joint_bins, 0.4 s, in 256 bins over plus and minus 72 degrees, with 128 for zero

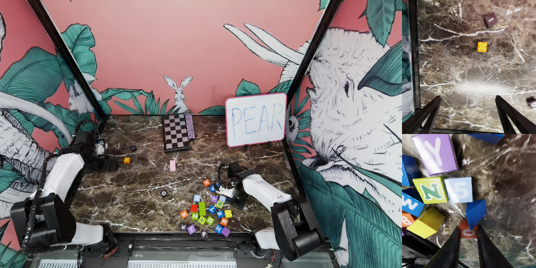R joints 21 79 39 -51 0 -43, 178 -236 25, -2 -1 -100, 89 -45 -1, 28. L joints 14 82 62 -53 2 6, 296 366 127, 28 3 -96, 11 -99 0, 93. Camera -111 -73 895, 62 1 -78, 1 -100 0

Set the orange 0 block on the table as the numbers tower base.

129 135 147 117 128 130 50 128 128 128 128 128 128 255
